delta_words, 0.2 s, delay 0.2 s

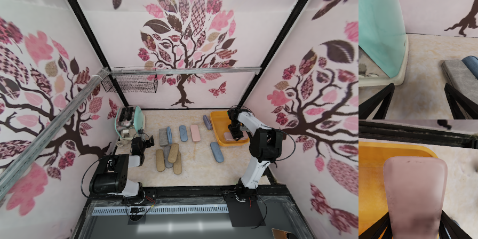R 425 703 424, 32 94 -7, 3 -9 -100, 69. L -267 729 426, -4 43 90, 100 -4 6, 94. Camera 801, 0 77 64, 100 1 0

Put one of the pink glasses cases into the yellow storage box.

R left 9 down 68 away 6 tipaway 1 ccw 2 tipleft 6 close 41 L right 0
